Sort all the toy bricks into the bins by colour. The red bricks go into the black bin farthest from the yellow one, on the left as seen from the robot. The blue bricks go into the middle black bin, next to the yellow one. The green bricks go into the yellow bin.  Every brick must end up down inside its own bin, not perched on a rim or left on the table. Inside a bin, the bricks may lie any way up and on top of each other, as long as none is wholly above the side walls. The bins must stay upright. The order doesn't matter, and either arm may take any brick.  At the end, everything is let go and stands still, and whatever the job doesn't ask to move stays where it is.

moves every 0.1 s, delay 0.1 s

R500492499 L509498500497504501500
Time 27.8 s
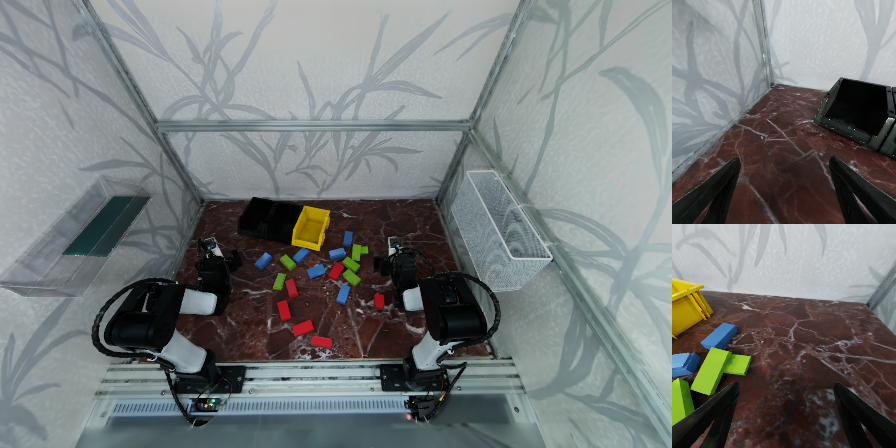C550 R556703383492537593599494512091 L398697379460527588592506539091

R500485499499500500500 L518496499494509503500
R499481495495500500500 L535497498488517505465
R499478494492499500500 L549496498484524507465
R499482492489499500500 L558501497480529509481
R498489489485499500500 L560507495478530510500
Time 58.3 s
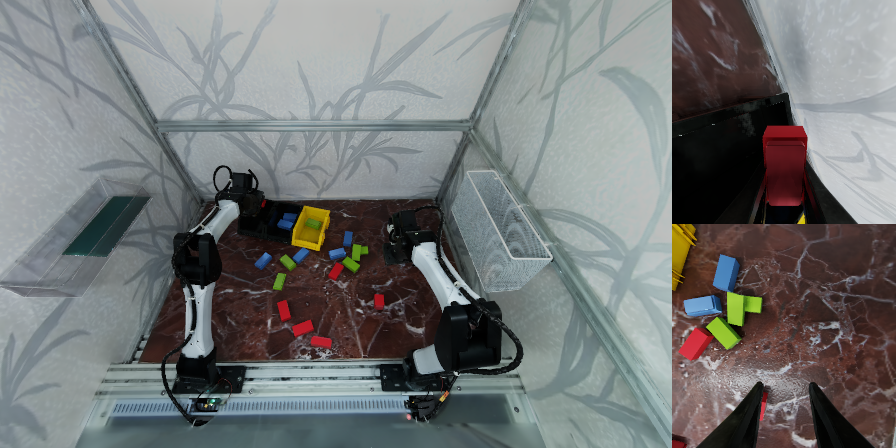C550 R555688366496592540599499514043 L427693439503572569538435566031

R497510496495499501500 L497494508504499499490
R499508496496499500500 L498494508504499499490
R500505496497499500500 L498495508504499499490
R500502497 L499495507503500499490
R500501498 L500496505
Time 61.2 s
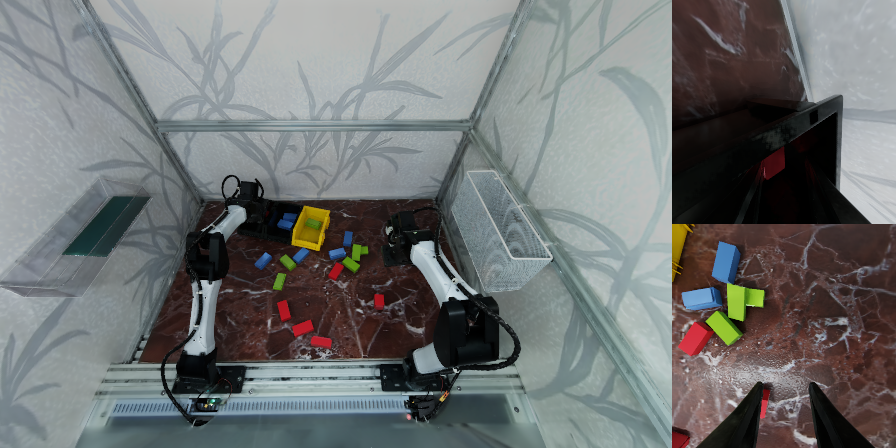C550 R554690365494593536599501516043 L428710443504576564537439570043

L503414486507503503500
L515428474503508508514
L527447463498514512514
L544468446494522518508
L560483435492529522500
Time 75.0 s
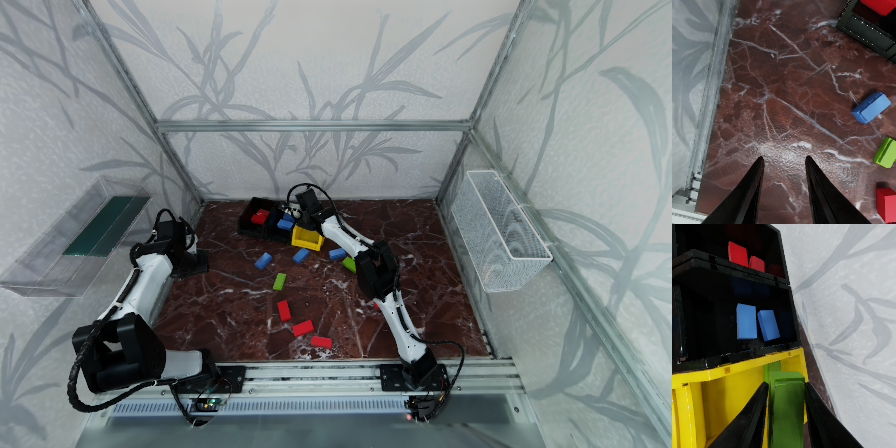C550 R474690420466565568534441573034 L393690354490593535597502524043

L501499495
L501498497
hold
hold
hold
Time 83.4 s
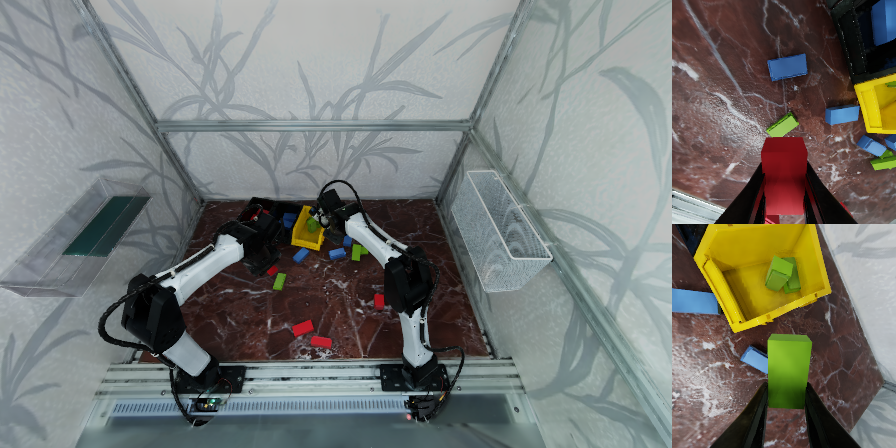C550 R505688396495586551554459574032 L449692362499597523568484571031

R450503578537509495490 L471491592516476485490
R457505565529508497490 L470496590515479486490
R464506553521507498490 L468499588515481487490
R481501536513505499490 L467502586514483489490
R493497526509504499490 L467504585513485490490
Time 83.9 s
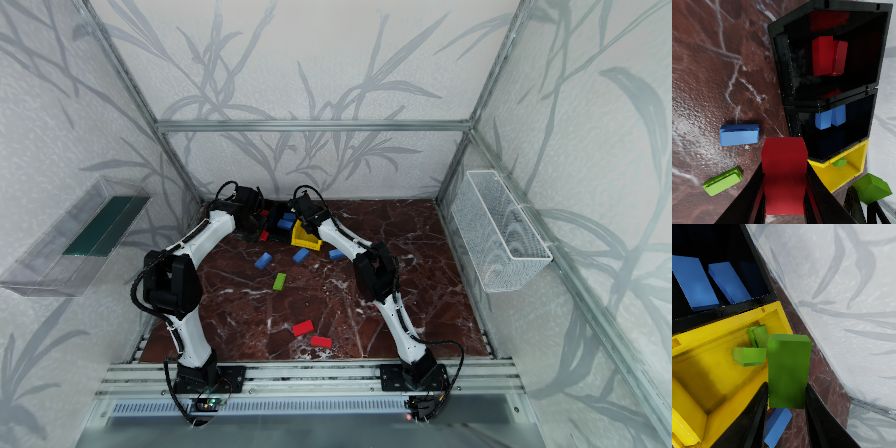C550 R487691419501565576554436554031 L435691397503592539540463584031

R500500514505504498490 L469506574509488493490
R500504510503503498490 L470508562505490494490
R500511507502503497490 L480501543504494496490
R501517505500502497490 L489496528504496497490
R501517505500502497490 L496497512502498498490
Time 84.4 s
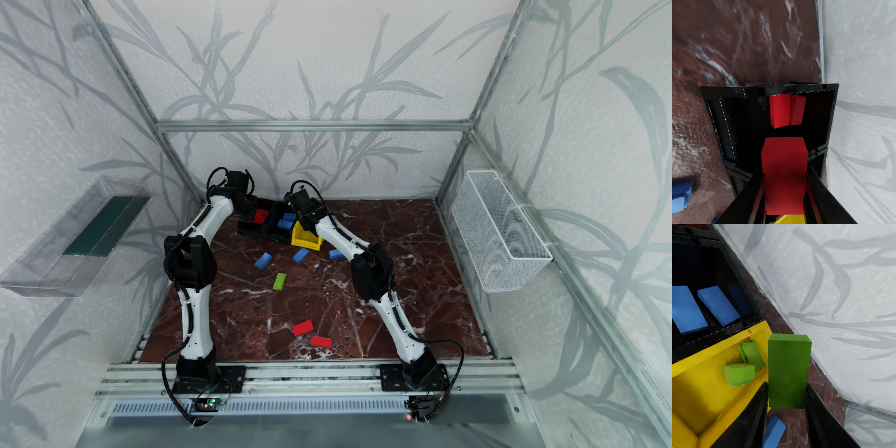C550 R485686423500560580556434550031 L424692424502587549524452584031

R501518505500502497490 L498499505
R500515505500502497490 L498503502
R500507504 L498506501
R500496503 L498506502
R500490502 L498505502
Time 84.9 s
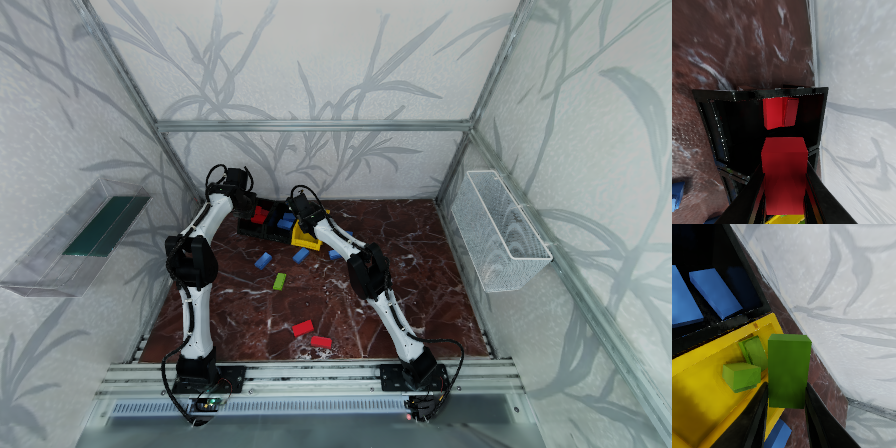C550 R485693424504562579554432550031 L424690425502586551523450584031

R499490502503500501490 L498505502
R499491501 L498503502
R499493501 L497501502
R500495500 L497500502
R500496499 L498499502
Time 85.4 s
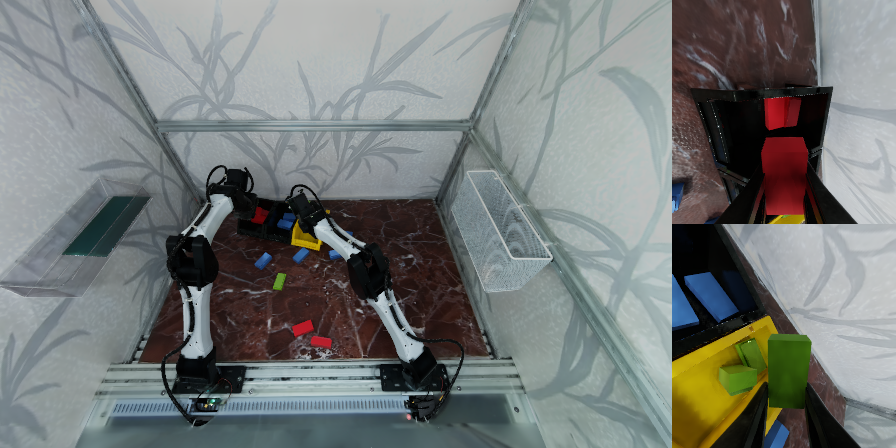C550 R485692424504560580554431548031 L424692425503587550523451584031

R500496499 L499499502
R501497499
R501497499
R501497498
R500497498
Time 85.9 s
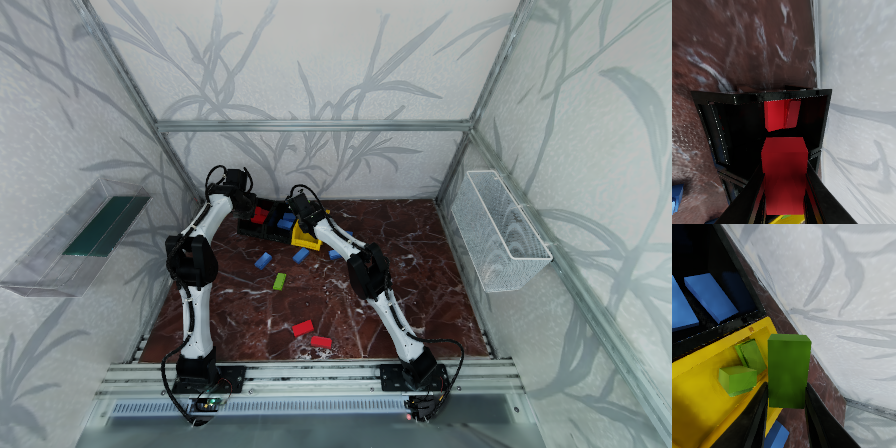C550 R485692425504560580554431548031 L423692426502587550522451584031

R500496499
R500495500
R500495500
R500497500
hold
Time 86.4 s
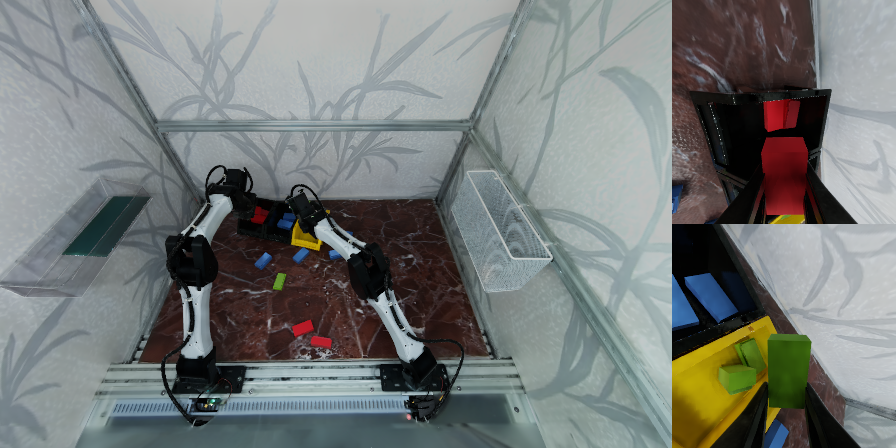C550 R485692424504560580554431548031 L423692426502586550522451584031

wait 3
R499508499498500500490 L500509500499500500490
R499516499497500499490 L500518501497501500490
R496530494495500497490 L500534499494501501490
R493544490493500495490 L500548497490500501490
R495555490492500494490 L500554494489500501490
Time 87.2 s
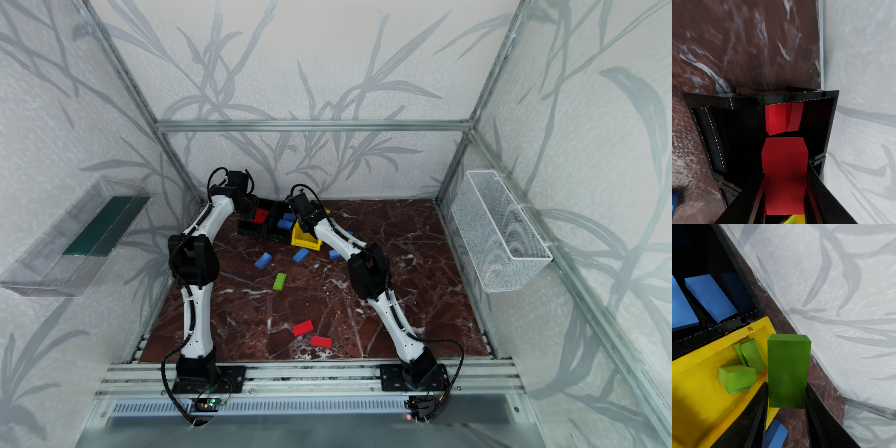C550 R485691424504560580555431548031 L424697427502588548522453585031

R496565490490500493490 L500554491488501501490
R499566492490500493490 L500539491491501501490
R501561495491501494490 L500528492493501500490
R502552496493501494514 L500518493495501500514
R502545497494501495513 L500515493496501500513
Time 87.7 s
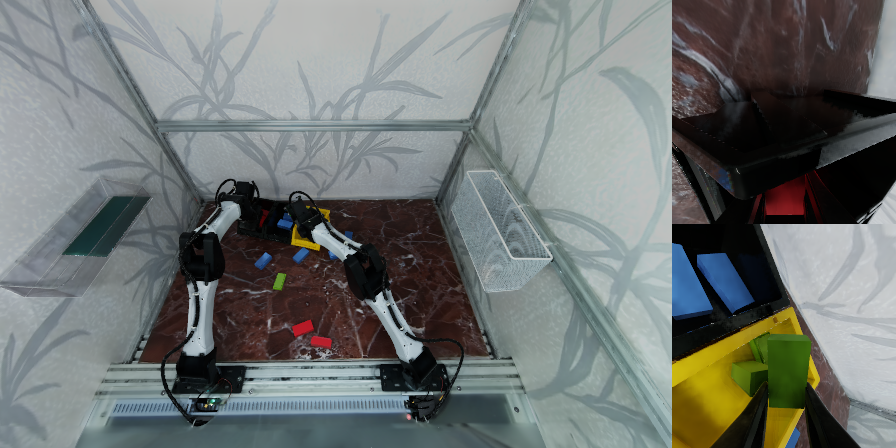C550 R484700422506563578551431552032 L423713425502592538523462590032

R501545496493501496511 L500512494496500500511
R501544496493500496500 L500510494497500501500
R500521497496500498500 L500490496501500500500
R499497498499500501500 L500468499505500500500
R499473497501500504500 L500445499509501500500
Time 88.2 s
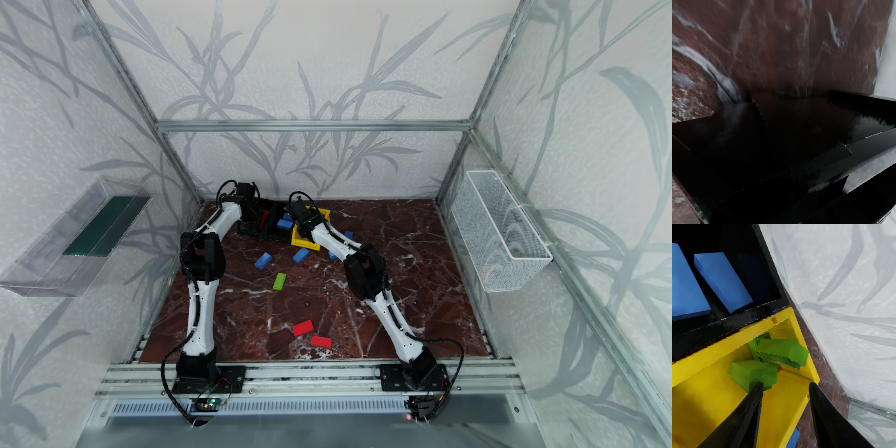C550 R484700422506562578551431551043 L424714425502592538523463590043

R499449497503500507500 L499423499513501500500
R513447490500501509500 L503412494513505502514
R526453485497502511500 L506413488512508505514
R538473471491503512500 L514434477510516510508
R546494465486505512500 L520457467508523515500
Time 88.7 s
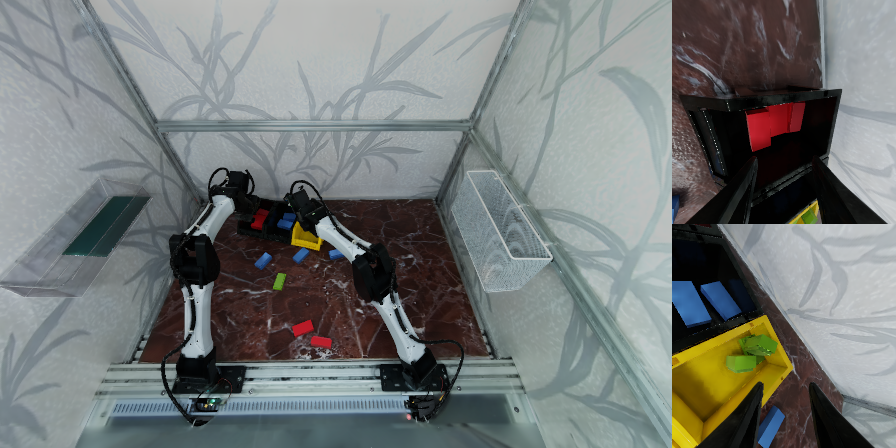C550 R486685420502561579556433550043 L424696427503587548525452584056

R552513455480507514500 L526479454505529519500
R553520448477508516500 L531487451505533521500
R556522440475511519500 L531491449507538524500
R559519437475513521500 L530491448508541525500
R560519436475517522500 L531494445510545527500
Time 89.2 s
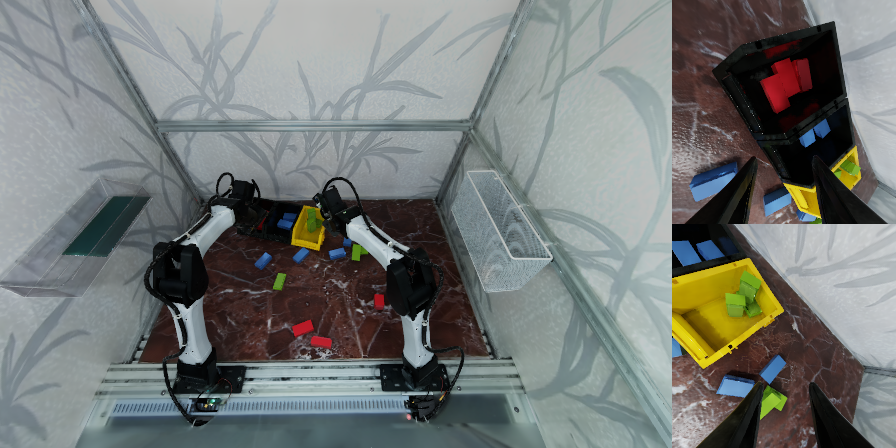C550 R512680401498576566572456553043 L434692406505587548563460566056

R560521435474519522500 L533496443511548528500
R559519436476522522500 L536500437512550528500
R558518435478523521500 L538502434512551527500
R557515436482524519500 L537502436512546522500
R555513439485523517500 L534503440512541518500
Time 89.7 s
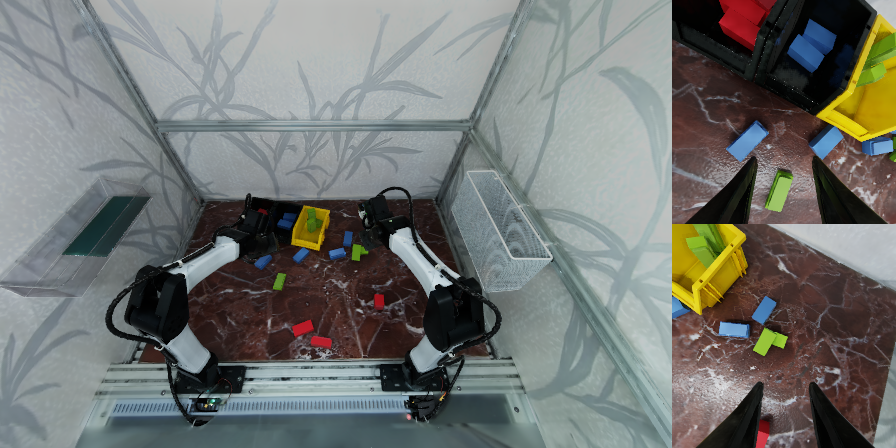C550 R540680378494586550593486535043 L448698378509587549597482513056

R540527458485518511500 L522515454505528513500
R526543475483512506500 L511529464497518511500
R508543488484506503500 L502523482497508507500
R499536492487502503500 L498515490498504505500
R496522495491500503500 L497507494500502503500
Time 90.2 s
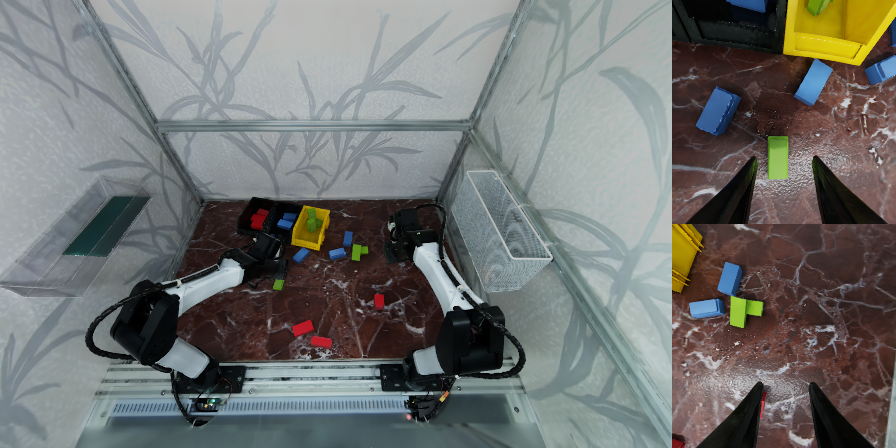C550 R556685366496591542599497515043 L455705362513588545598494483056

R496516496493500503500 L497503495501502503500
R497516496494500502500 L497503495
R497516496494500502500 L497503495
R498515496494500502500 L498502495
R499511497495500501500 L499499497
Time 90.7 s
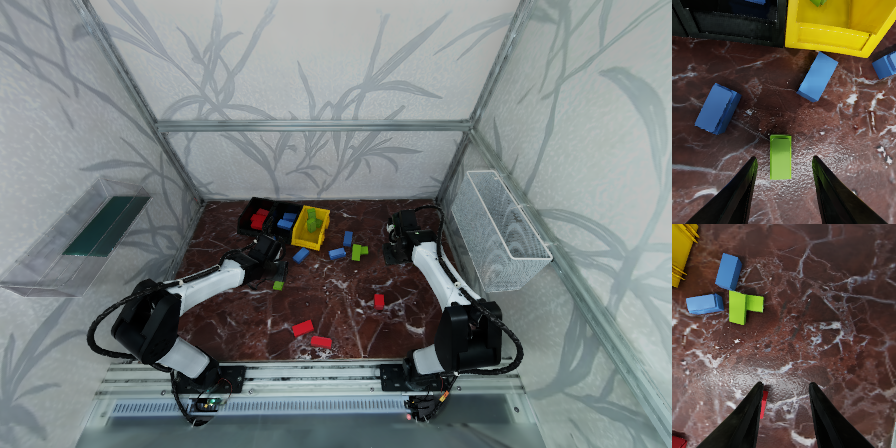C550 R555688366495592539599499516043 L455707361512589545598496481056

R499506498 L500497499
R500502498 L500496500
R500500498 L500496500
R500500498 L501497500
L501497500
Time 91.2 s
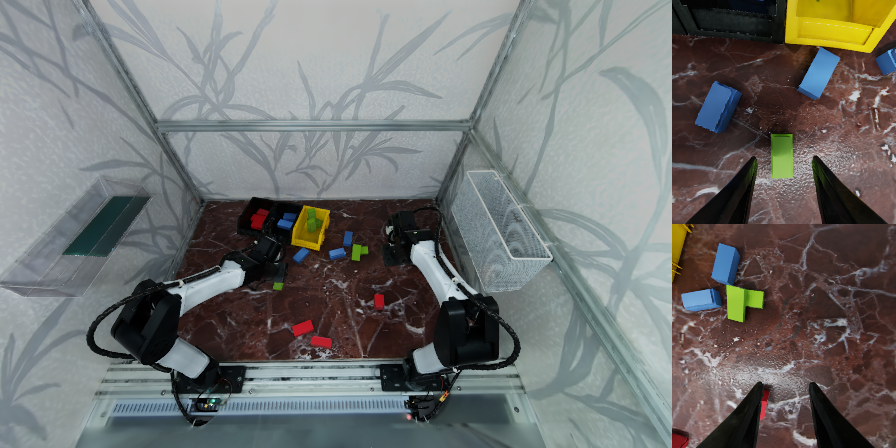C550 R555690365494593536599501516043 L454707361511589545598498481056

hold
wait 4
L499509499497499501500
L498518497495499502500
L496533494490500505500
L495547490486500507500
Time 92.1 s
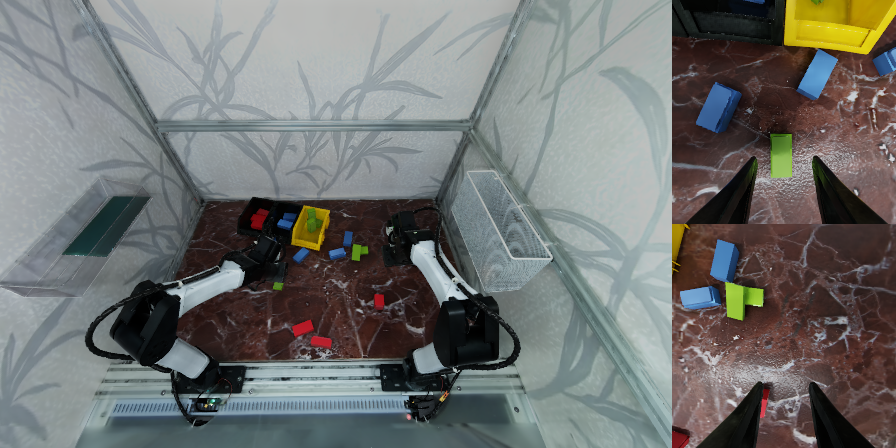C550 R555691365494593535599501516043 L455707361511589545598498480056

L494548489486500507500
L494538490489499505500
L496525492492499503500
L497519495494499502500
L498517496495500502460
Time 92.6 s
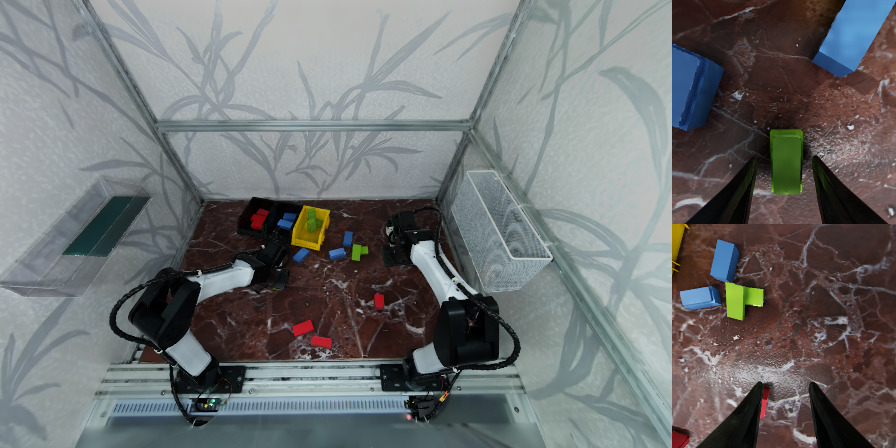C550 R555691365494593535599501516043 L453719358505594534598502480056

L498516496495500502460
L498513496496500501463
L498513496496499501471
L497495495496500501471
L496477494496500501471
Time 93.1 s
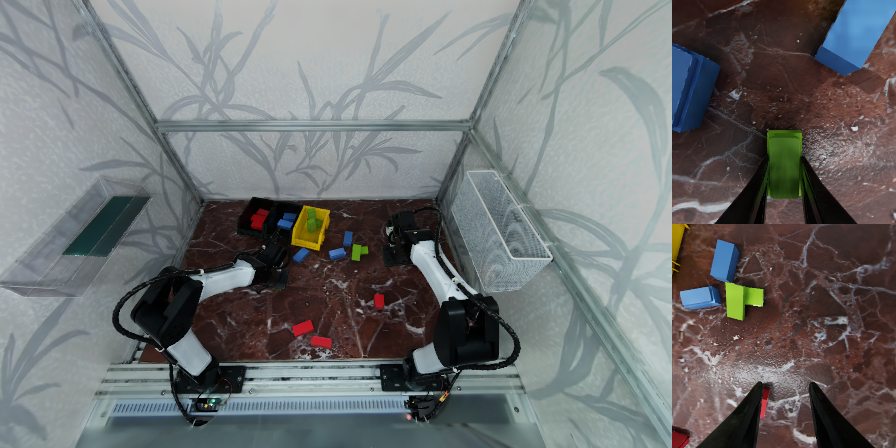C550 R555691365494593535599501516043 L453720358505594534598502480030

L499456500498501501490
L504437509502501499490
L515442531504503499490
L521460545504504501490
L528477562506506501490
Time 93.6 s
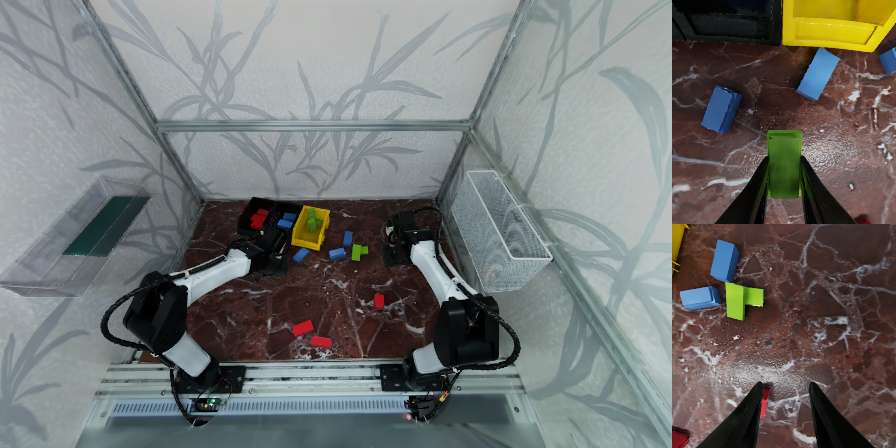C550 R555691365494593535599501515043 L455704362506593537598501480030

L532488571509506501490
L533490576512506500490
L535486581515505498490
L531488575513504498490
L525493565509503500490
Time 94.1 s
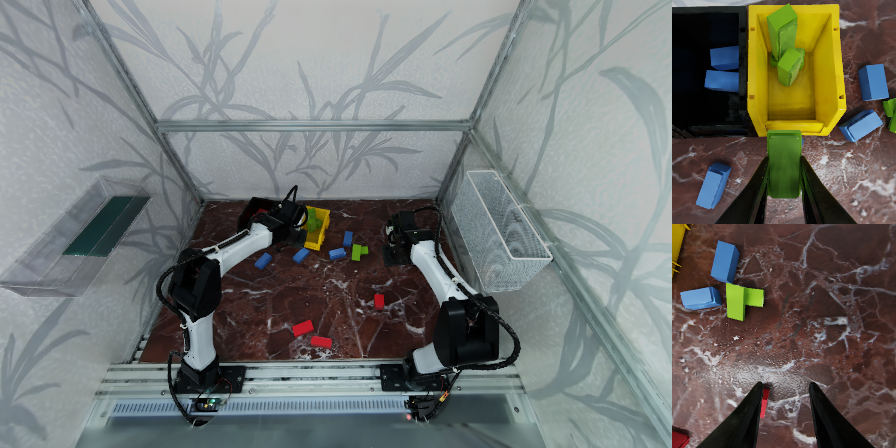C550 R555690365494593535599501515043 L472696393513586549596502472030

L517496544505502500490
L512497526503502500490
L503500510
L499502505
L499505504
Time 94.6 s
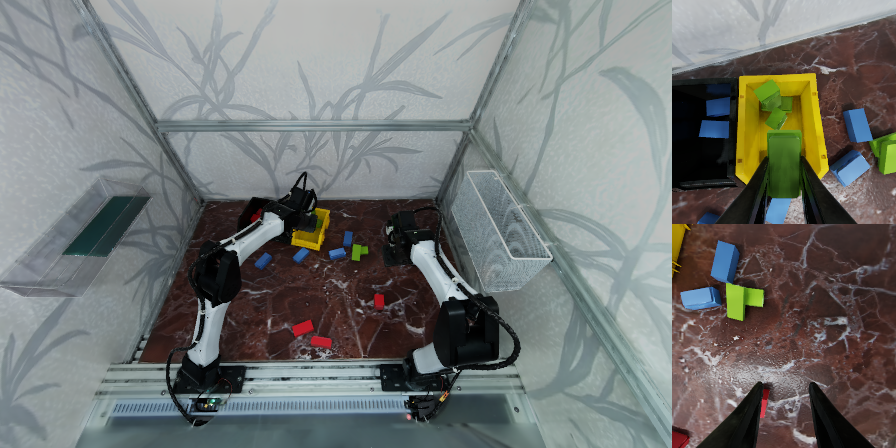C550 R555690365494593535599501515043 L480693407516581556595502469030

L498506503
L499505504
L499505504
L498505503
L498505501
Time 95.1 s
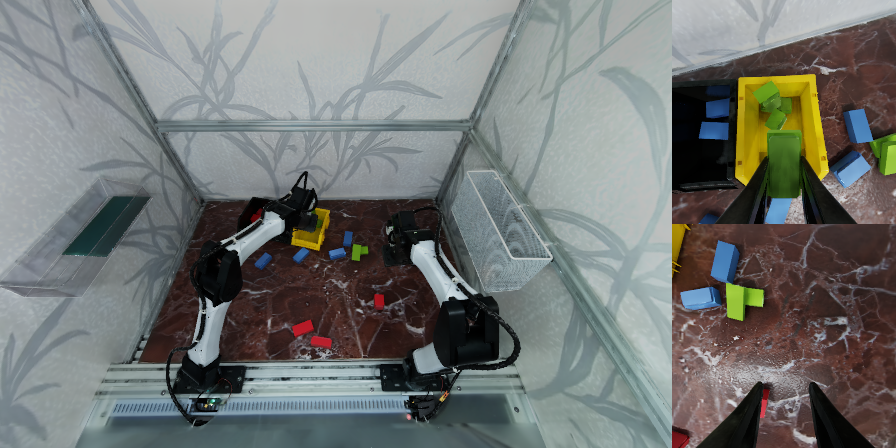C550 R555690365494593535599501515043 L480694407516581556595503469030

L497502501
L498501501
hold
hold
hold
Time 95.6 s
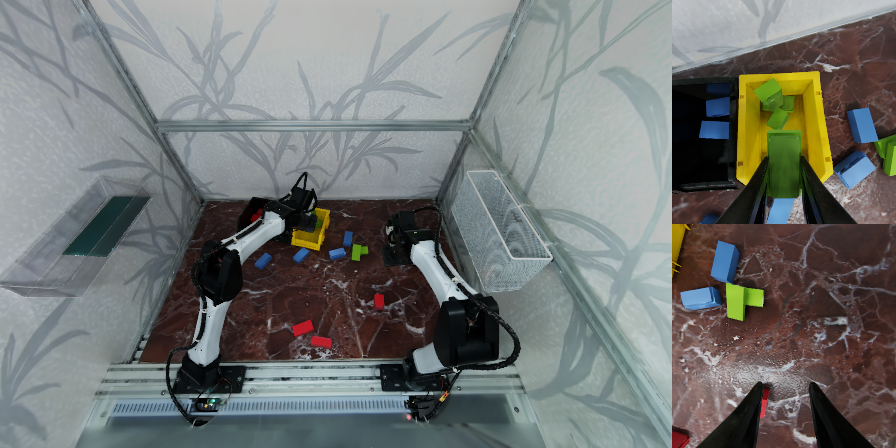C550 R555690365494593535599501515043 L479694408515582555595503469031

hold
L501511499498500501490
L500521497496500502490
L500535496494500503490
L500544494493500504490
L500547494492500504490
L500548495492500504490
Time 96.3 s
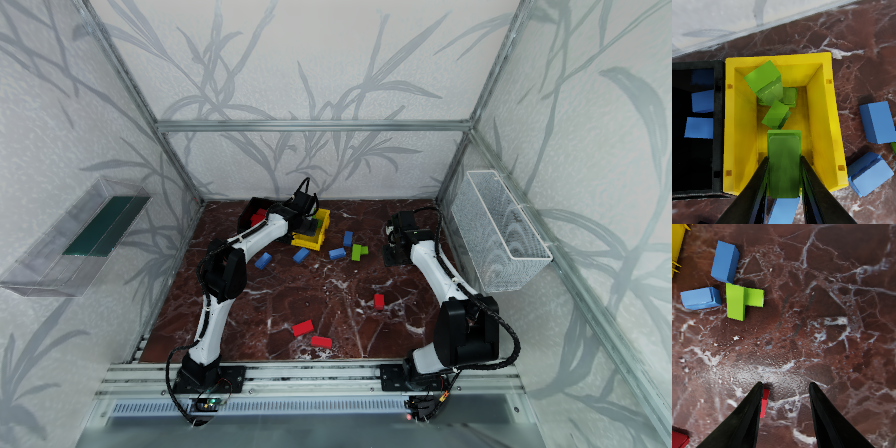C550 R555690365494593535599501515043 L479703407513585551595504469031

L500538496494500503490
L498540492492500504490
L496540488491500504514
L495539486490500505513
L495539485490500505512
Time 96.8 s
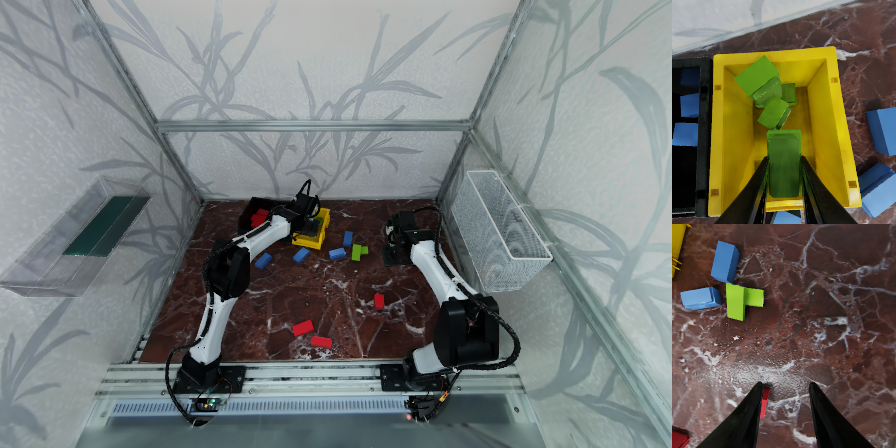C550 R555690365494593535599501515043 L480707410513584552595504469037

L495527487492500504500
L499492493499500500500
L501467498504500497500
L502444499508500495500
L503423499512501493500
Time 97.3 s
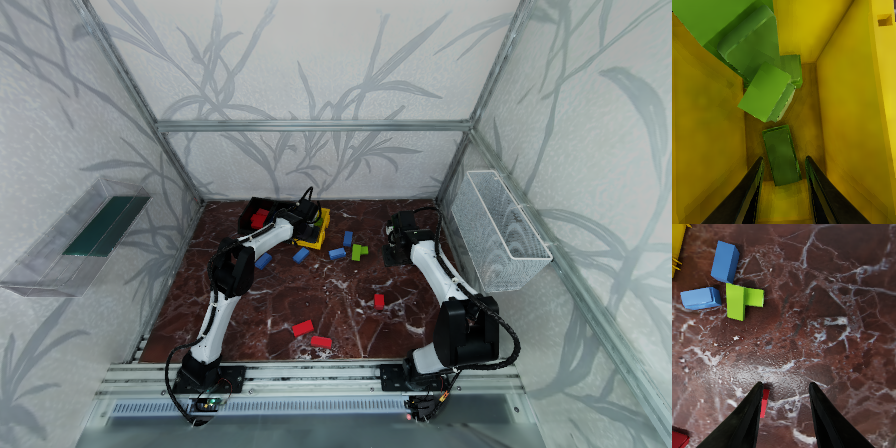C550 R555690365494593535599501515043 L479714407510588546595505468042

L500421492510505494500
L497431484505510497500
L491458469501519500514
L484481458499527503514
L480498452499527503508
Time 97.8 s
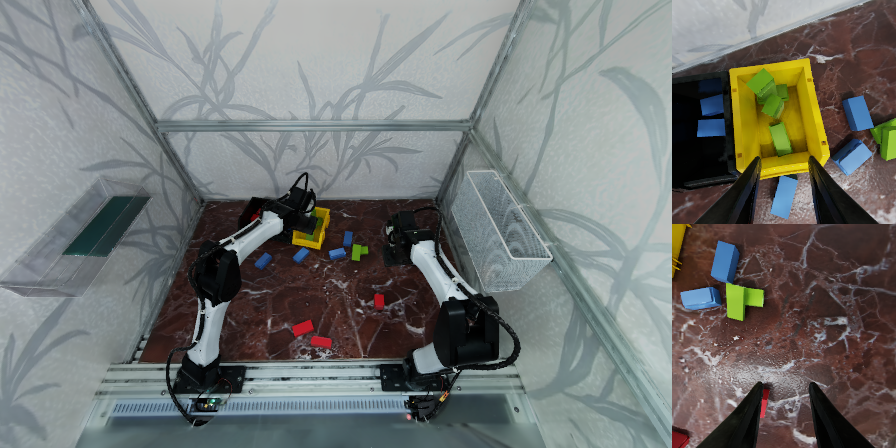C550 R555690365494593535599501515043 L478695403519585550591504459052

L483497457502526501500
L492511468500518501500
L498527476496512502500
L502522488498507501500
L503512493499504500500
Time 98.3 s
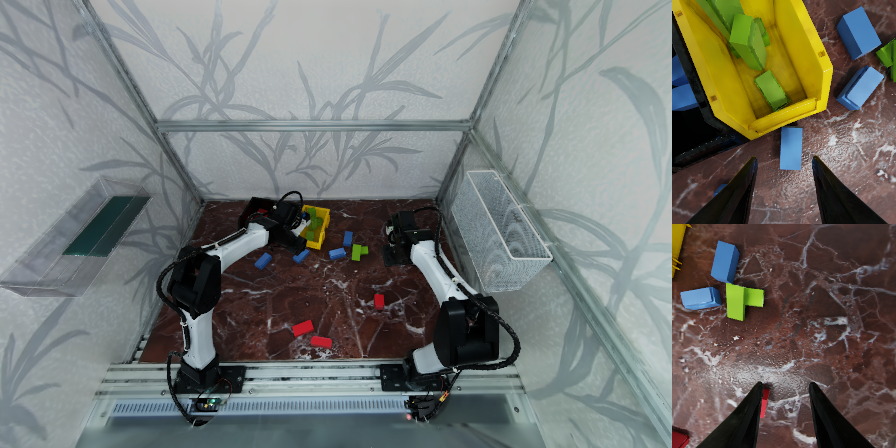C550 R555690365494593535599501515043 L469704386523590536579504439056

L505505498
L505501500
L505502499
L504502499
L504502498
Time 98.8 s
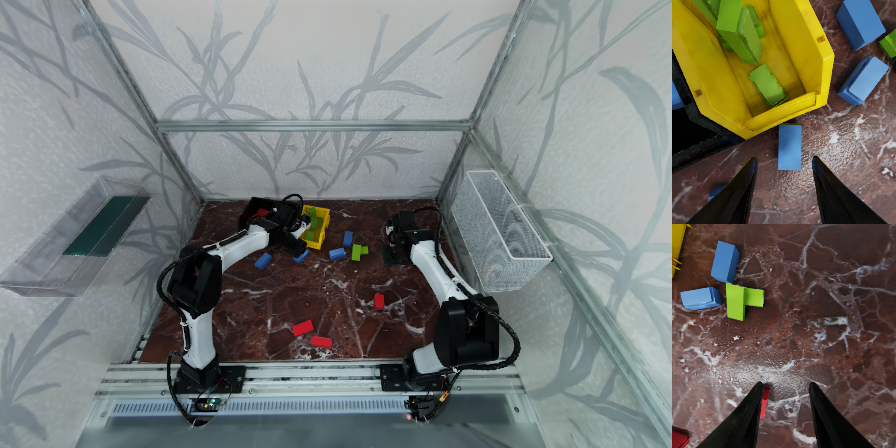C550 R555690365494593535599501515043 L470705386524590536578504438056

L502502498
hold
hold
hold
hold
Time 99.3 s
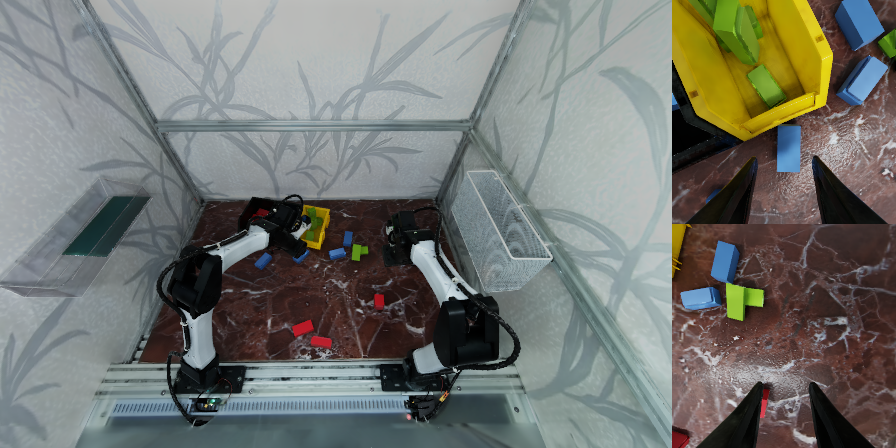C550 R555690365494593535599501515043 L470706386524590535578504438056

L500509499498500501500
L499519498496500502500
L498533495493500504500
L497543493490500505500
L496538492491500504500
L497529493493500503500
L498516495496500502460
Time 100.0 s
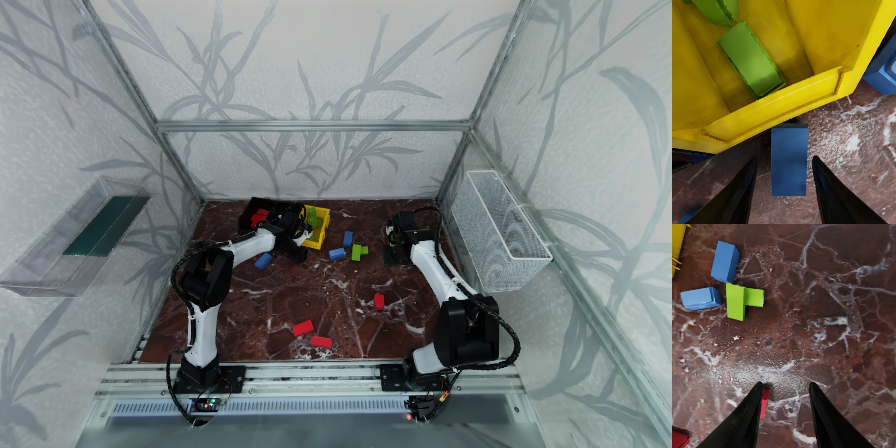C550 R555690365494593535599501515043 L469718384520594527578501437056

L499509498498500501460
L500505499499500501471
L499505498498500501479
R494502507501503501500 L499500492500500501479
R488504515501505502500 L499494485501501500479
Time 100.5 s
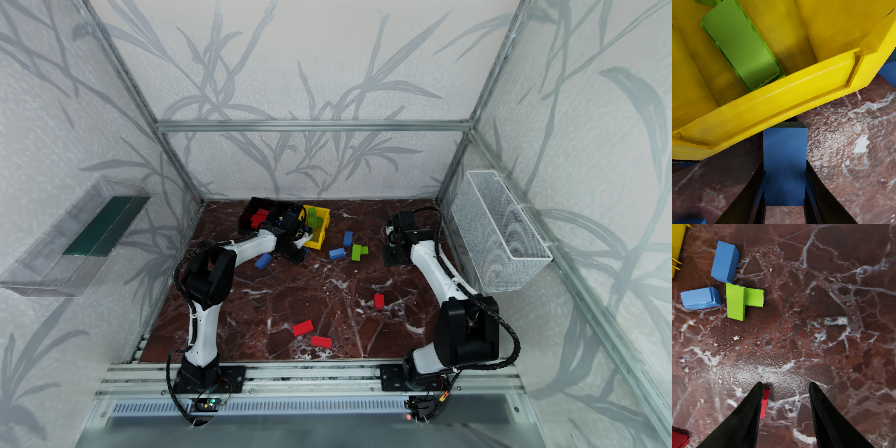C550 R555690365494593535599501515043 L469720383519595525578501437031

R474512526499510503506 L497471478500502501490
R462520534497514505506 L495449472498503502490
R450528538495518505500 L489422484500507502490
R445531540494521505500 L484401499504511501490
R449527535495518503500 L481414522509522502490
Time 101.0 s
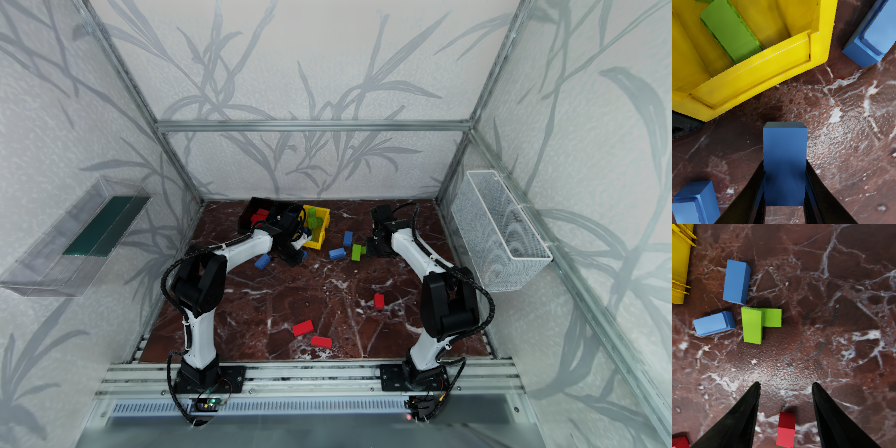C550 R540697376493595532600505505049 L468710377519595523575501433031

R455523529496514502500 L476441534510531504490
R474514517497509501500 L468469546517541509490
R487508510498506500500 L468487556523548511490
R499505501497504499500 L465503561525548513490
R502505498497503498500 L464505568529546513490
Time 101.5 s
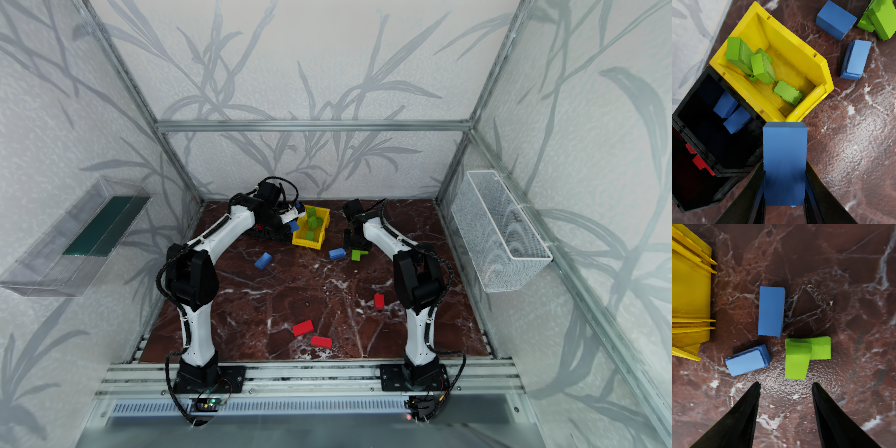C550 R524704387492595530599510495049 L458691397527590534543520412031

R504506496497502497500 L471504554522532509490
R505508495497502497500 L479502536514519506490
R505508495497501497500 L493495518508510503490
R505507495497501497500 L501490510505506500490
R504507495497501498500 L504488507504504499490
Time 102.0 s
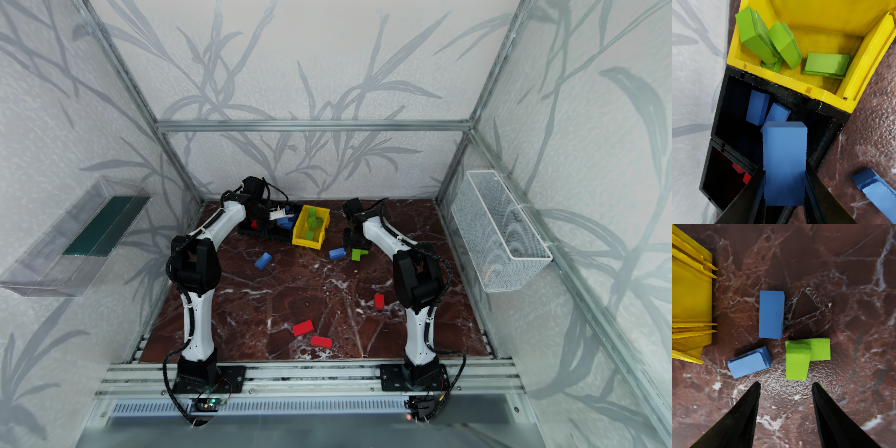C550 R524703388493595530599510493049 L445697413529587540513538408031

R504505496497501498500 L503490506503502498490
R502503497 L502492504
R501501498 L502494503
L502494503
L502495502
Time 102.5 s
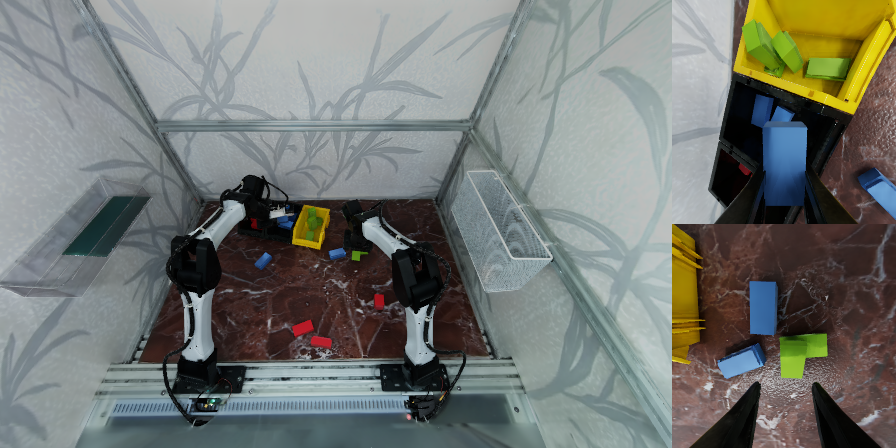C550 R525705386495596527599507492049 L446695414531586541511540409031

R499499501 L501498501
R499498501
R499498501
R500499502
R500499501
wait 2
R500509500498500500500 L500511500498500501490
R500518498496500499500 L501521501495500501490
R501532496493500497500 L502535501492500502490
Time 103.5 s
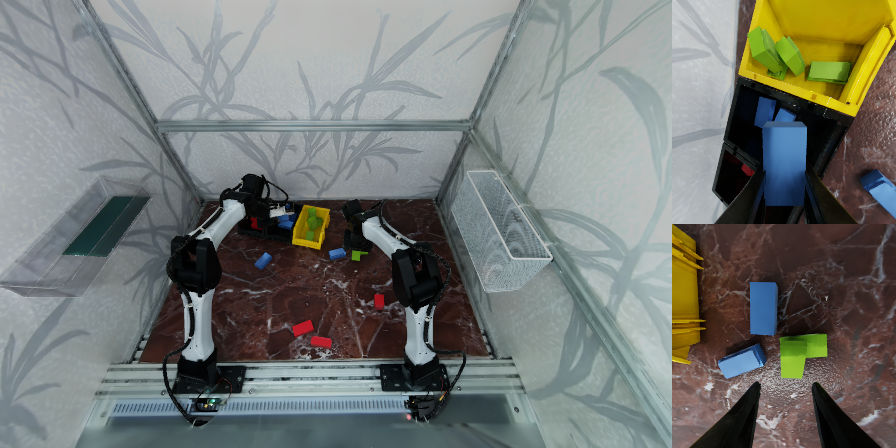C550 R525706386496596527599507492049 L447695414532585542511540409031

R502542493491499496500 L503544501491500502490
R502537493492500497500 L502537497492500502490
R503528494494500497500 L502525496494500502490
R502519494496500498500 L502509497497500501490
R502515495496500499500 L502501498
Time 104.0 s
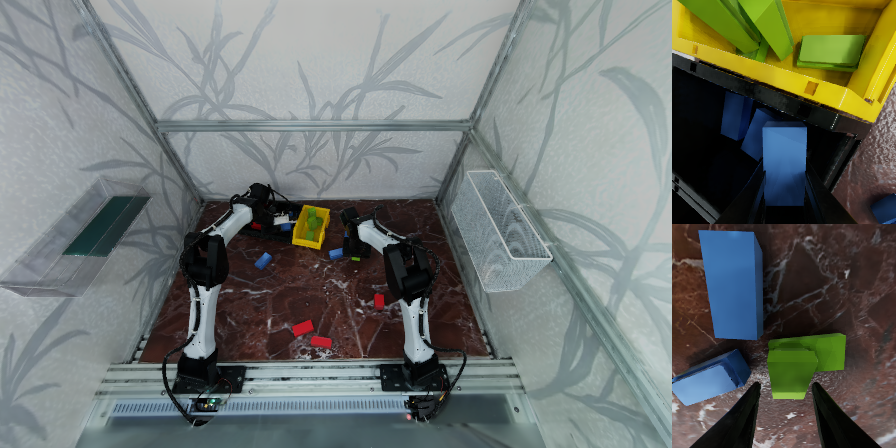C550 R526717385499598518600502491049 L447710414530590533511531406031

R502513496497500499460 L502499498499500501514
R502512496497500499460 L502499498499500501513
R501508496498500499470 L502500498499500501511
R501508496498500499470 L502501497
R501483494499501500470 L501482498502500500500
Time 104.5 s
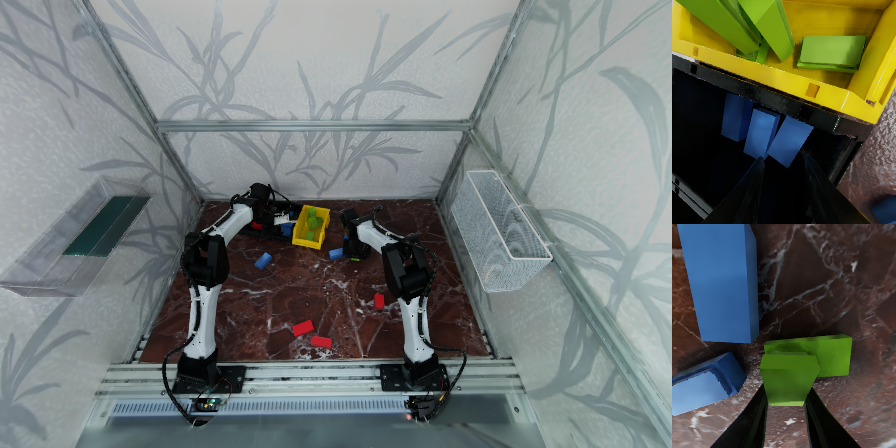C550 R526719384500599516600501491031 L447710415530589533510531406043

R502458492500503501490 L500463500506500499500
R492431496504510505490 L498446500508497498500
R482409501508516509490 L497429499511495497500
R460412515514528517490 L491432492509485494514
R444427523517537524490 L485443486506476491514
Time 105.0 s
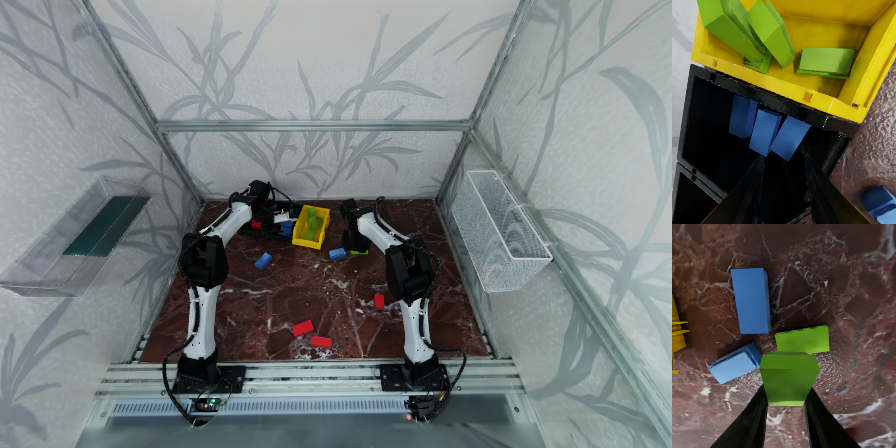C550 R523704387498598521598506481031 L448703414531588535513533406046

R431454530516546535490 L477466474500465488508
R424473537515550543490 L472486469496458485500
R421485542512551549490 L470495464495454483500
R420490544510550553490 L468493464497451482500
R418494542506544553490 L468488465501455483500
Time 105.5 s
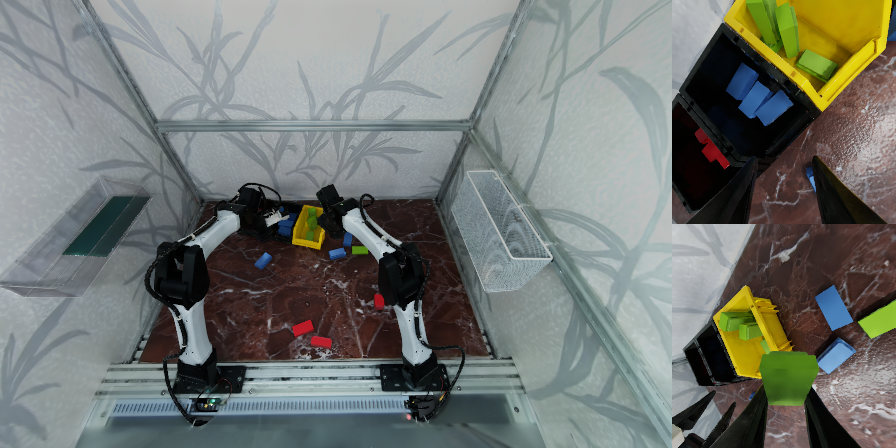C550 R496689398480586546565547441031 L443699398526588539552521417056

R417494540504537552490 L470485466504460485500
R437494532503524537490 L478505472499473491500
R459494523502514523490 L485527476493484496500
R481489514502507513490 L490525489495491499500
R490486509503503508490 L491518494497494500500
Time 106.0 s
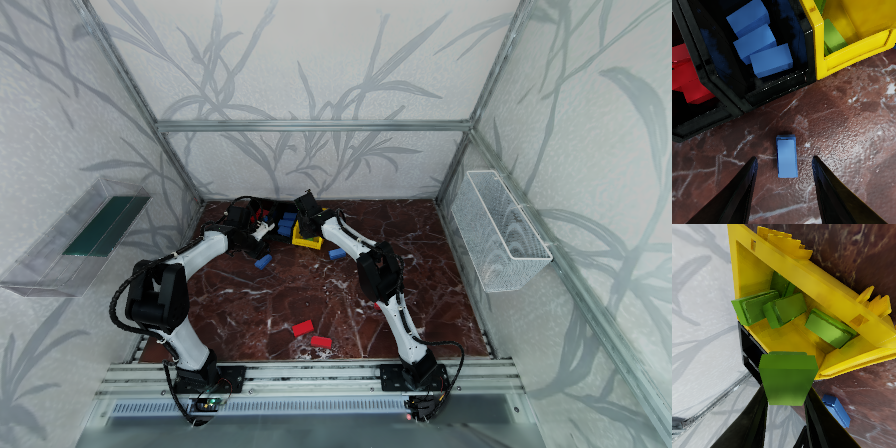C550 R472694408465574558516565426031 L437703382522589540579508440056

R495488506503501505490 L492506500500496500500
R496490505503500504490 L493500503502497500500
R496490505503500503490 L493500503502497501500
R496490505503499503490 L493500503502497501500
R497491505503499503490 L493500502502498501500
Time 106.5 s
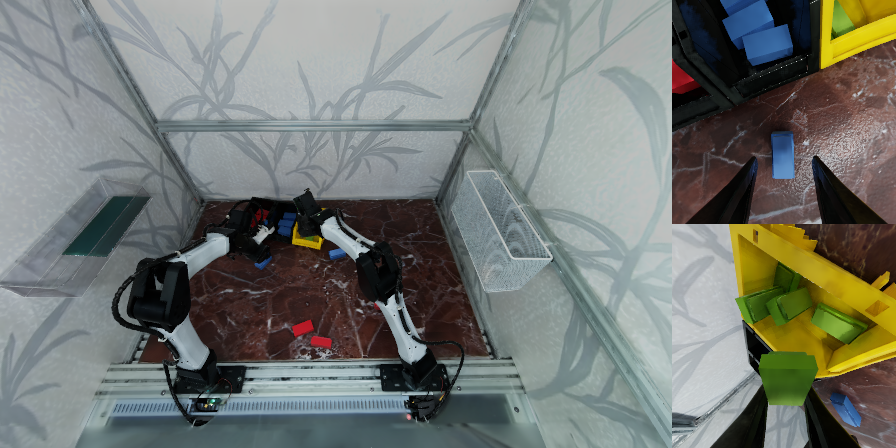C550 R471693409464573559512566426031 L436706381521590538581506441056

R497494503 L494500500
R499497502 L496500499
L499498500
L501496500
L501496500
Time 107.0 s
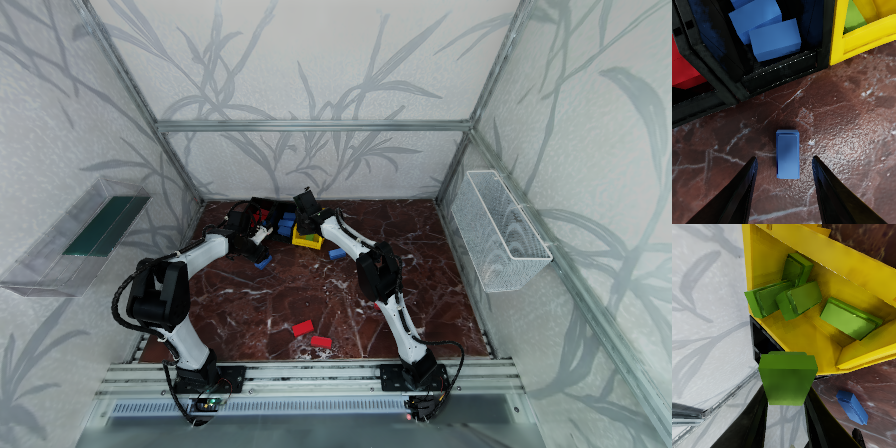C550 R470690410462570560511568428031 L434707381520590539582507443056

L501496500
L501497500
L501496500
L501497500
L501497500
L501497500
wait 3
